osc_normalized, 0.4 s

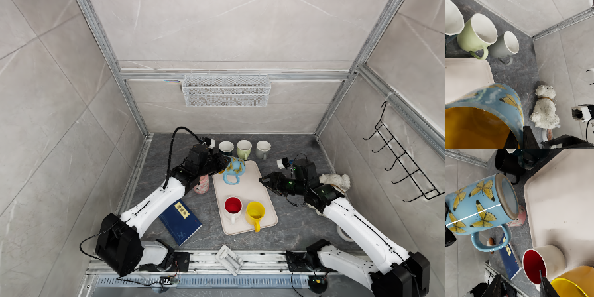R 259 -109 219, 45 71 -55, -2 -61 -80, 35. L 340 43 260, 56 -71 -43, -13 -59 80, 7. Camera -116 68 891, 64 0 -77, 0 -100 0

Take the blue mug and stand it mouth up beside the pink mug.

[-0.097, -0.022, -0.120, -0.392, 0.110, 0.069, 0.26, 0.096, -0.017, -0.128, 0.445, 0.109, 0.023, 1.00]
